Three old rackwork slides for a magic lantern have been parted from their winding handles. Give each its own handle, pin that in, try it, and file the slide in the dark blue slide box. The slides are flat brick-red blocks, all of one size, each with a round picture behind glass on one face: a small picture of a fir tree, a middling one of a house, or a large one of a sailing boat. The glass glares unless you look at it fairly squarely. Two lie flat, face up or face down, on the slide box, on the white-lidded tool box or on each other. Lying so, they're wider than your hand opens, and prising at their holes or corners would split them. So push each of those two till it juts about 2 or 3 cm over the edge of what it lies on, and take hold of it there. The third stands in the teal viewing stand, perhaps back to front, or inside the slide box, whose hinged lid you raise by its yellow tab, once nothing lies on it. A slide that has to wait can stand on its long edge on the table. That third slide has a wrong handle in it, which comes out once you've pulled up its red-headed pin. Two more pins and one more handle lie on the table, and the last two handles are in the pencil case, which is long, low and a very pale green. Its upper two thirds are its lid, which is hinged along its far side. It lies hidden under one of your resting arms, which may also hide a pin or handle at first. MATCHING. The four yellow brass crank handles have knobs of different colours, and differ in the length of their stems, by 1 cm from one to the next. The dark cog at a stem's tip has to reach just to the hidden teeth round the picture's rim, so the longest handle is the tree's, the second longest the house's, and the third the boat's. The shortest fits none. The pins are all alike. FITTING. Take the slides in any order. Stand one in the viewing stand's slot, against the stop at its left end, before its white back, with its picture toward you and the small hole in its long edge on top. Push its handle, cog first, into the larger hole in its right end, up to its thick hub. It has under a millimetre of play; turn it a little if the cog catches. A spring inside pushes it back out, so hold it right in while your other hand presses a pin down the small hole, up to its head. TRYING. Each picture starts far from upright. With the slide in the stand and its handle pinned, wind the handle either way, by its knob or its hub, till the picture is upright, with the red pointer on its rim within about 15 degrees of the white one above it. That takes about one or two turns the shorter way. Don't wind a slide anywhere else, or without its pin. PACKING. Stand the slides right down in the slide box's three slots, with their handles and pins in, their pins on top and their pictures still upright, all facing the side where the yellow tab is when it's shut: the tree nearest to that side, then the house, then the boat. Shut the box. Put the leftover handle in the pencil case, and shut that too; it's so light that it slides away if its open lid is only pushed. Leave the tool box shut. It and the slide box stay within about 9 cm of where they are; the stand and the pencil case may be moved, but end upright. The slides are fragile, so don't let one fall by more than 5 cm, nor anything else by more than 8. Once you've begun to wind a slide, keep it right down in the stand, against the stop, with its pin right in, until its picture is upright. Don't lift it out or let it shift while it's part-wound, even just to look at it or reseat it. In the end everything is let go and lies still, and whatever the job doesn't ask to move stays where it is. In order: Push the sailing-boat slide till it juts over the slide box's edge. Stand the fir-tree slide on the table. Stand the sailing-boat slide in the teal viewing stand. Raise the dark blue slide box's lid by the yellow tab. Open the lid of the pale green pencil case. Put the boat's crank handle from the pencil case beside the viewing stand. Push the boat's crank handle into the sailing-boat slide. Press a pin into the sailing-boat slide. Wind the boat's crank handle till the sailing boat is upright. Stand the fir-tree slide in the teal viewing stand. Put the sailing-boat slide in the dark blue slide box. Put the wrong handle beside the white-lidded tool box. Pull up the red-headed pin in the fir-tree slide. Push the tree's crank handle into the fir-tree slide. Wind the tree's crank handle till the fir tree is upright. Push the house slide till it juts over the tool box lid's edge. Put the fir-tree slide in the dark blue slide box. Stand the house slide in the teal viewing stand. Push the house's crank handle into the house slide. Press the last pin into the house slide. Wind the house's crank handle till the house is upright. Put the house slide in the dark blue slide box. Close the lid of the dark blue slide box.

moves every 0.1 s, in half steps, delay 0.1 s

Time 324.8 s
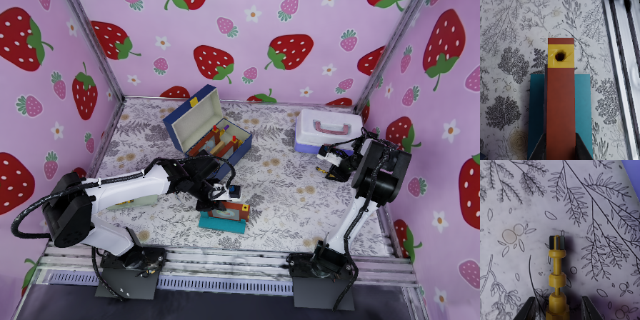C556 R594727385468592521557501582039 L492701338555583493486502401020

L496506498
L496506498
L496506498
L496506498
L496506498
L496506498
L496506498
L496506498
L496506498
L496506498
R500500500500500500462 L496506498498500502523
R500500500498500500462 L496506498498500502523
R500500500500500500484 L496504498498500502519
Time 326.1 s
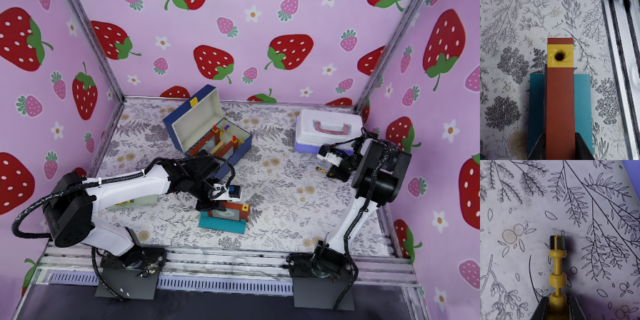C556 R594727385468592521557501582018 L491702338555583493485501401032

R500500500500500500484 L502492500
R500500500500500500484 L504486500
L504488500
L504488500
L504488500
L504488500
L504488502
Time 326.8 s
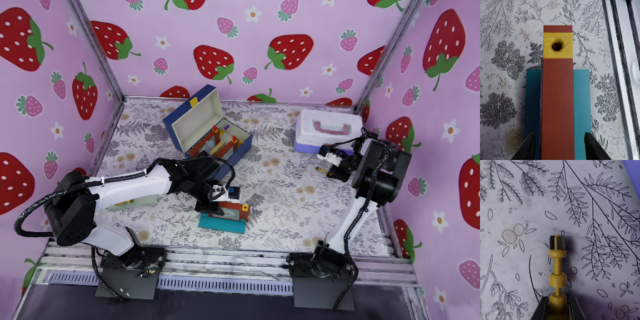C556 R594727385468592521557501582018 L491703338554584492485500401042

R498480498498500500490 L504488502
R498462494496502502490 L504492502
R498430496498504500490 L496476496498500502500
R500400504504506498490 L490460493
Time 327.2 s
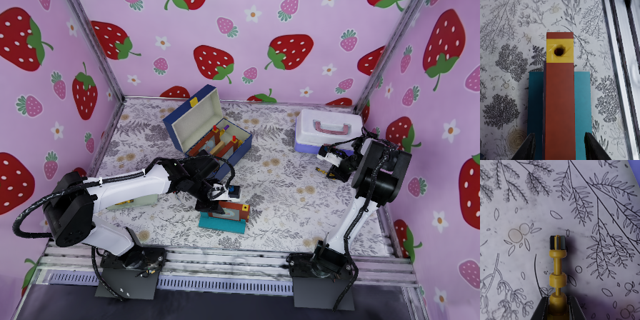C556 R593726384467592518557504582018 L491702338554584492485501401042

R483370489506512494490 L492438496
R466352470508518494490 L490430501500500500500
R441360443506520496490 L480424501502504506523
R424382422502522498490 L466420502505508512523
